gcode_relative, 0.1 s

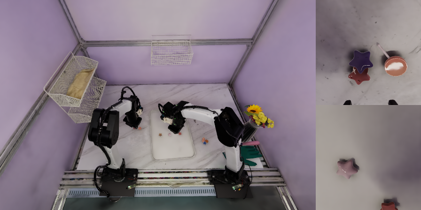R 257 -20 53, -1 0 -100, 81 -59 0, 20. L 290 253 48, -5 1 -100, -39 -92 1, 30. Camera -154 78 861, 61 2 -79, 2 -100 -1

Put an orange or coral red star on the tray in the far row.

T1 G91 G1 X0.0 Y0.0 Z0.0 A0.0 B0.0 C0.0 S16.3
T2 G91 G1 X0.2 Y1.3 Z0.0 A0.0 B0.0 C-1.2 S29.3
